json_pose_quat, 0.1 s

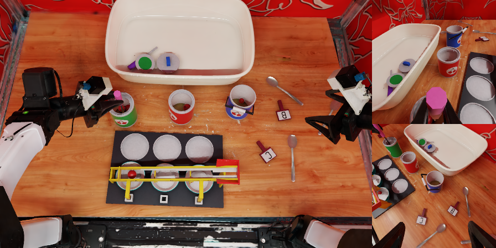R 278 -302 262, 49 59 -64, 76 -64 -2, 81. L 338 179 160, 41 -83 -39, -91 -39 -13, 16. Camera -12 18 860, 38 -3 -93, 1 -100 3
{"right": {"position": [0.278, -0.302, 0.262], "rotation": [0.185, -0.823, -0.379, -0.381], "gripper": 0.081}, "left": {"position": [0.338, 0.179, 0.160], "rotation": [0.257, 0.675, -0.487, 0.491], "gripper": 0.016}}

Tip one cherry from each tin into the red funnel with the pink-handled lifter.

{"right": {"gripper": 0.082}, "left": {"position": [0.328, 0.172, 0.175], "rotation": [0.273, 0.678, -0.482, 0.484], "gripper": 0.000}}
